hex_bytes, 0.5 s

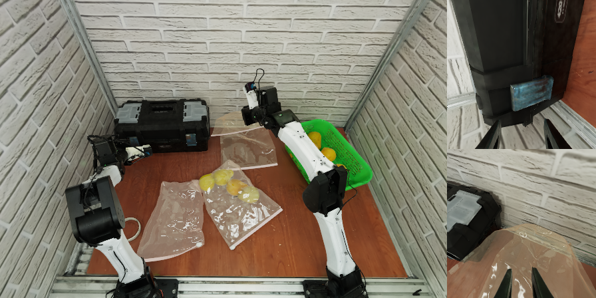R 97 641 717, -37 52 77, 90 -1 43, 21. L -387 748 624, -5 46 89, 2 89 -46, 44. Camera 895, 1 78 63, 100 -1 0

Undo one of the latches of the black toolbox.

5E480085680370B801C577DF7CA8CD7F98037FE840
